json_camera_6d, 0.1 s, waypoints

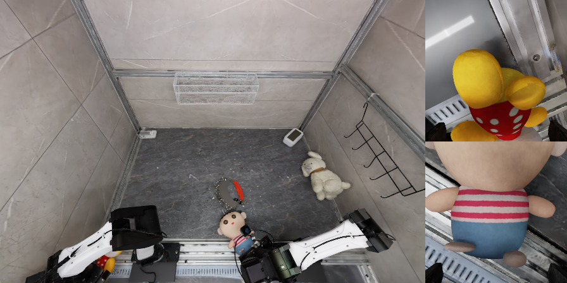R 159 442 696, -18 33 93, 85 -43 32, 93. L -444 494 644, -15 62 77, -89 -42 17, 92. Camera 905, 1 -63 -78
{"right": {"position": [0.159, 0.442, 0.696], "rotation": [-0.498, -0.845, 0.198, 0.848, -0.425, 0.318], "gripper": 0.093}, "left": {"position": [-0.444, 0.494, 0.644], "rotation": [-0.430, 0.660, -0.616, -0.891, -0.421, 0.171], "gripper": 0.092}}

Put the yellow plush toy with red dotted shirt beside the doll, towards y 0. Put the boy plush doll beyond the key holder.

{"right": {"position": [0.150, 0.456, 0.723], "rotation": [-0.491, -0.846, 0.210, 0.850, -0.412, 0.327], "gripper": 0.093}, "left": {"position": [-0.454, 0.514, 0.668], "rotation": [-0.461, 0.638, -0.617, -0.872, -0.453, 0.184], "gripper": 0.093}}
